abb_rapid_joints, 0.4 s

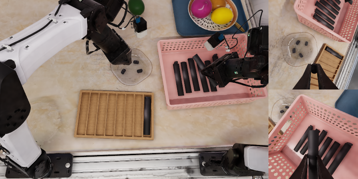R joints -4 80 46 -35 -29 -36, 299 -243 96, 36 46 -81, 63 -76 -15, 20. L joints -32 110 92 -59 26 24, 317 30 134, -5 -47 -88, -84 -46 29, 11. Camera -5 16 710, 36 -2 -93, -1 -100 1
T_ROB_R: MoveAbsJ [-3.5,80.2,45.9,-34.8,-29.1,-35.8], vmax, fine, tool0;
T_ROB_R: g_MoveTo 20.0;
T_ROB_L: MoveAbsJ [-31.7,110.2,91.6,-58.7,25.7,23.6], vmax, fine, tool0;
T_ROB_L: g_MoveTo 10.6;

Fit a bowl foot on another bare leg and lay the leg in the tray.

T_ROB_R: MoveAbsJ [8.4,92.8,58.9,-34.1,-51.9,-57.7], vmax, fine, tool0;
T_ROB_R: g_MoveTo 0.0;
T_ROB_L: MoveAbsJ [-29.5,98.1,83.9,-47.1,32.6,-15.3], vmax, fine, tool0;
T_ROB_L: g_MoveTo 0.0;
